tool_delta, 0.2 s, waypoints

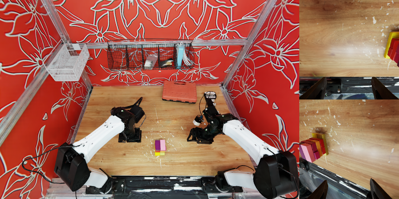R 231 755 311, -46 89 -2, 89 46 0, 70. L -115 727 302, 0 100 -1, 100 0 0, 69. Camera 869, -2 78 63, 100 2 0

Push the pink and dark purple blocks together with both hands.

done
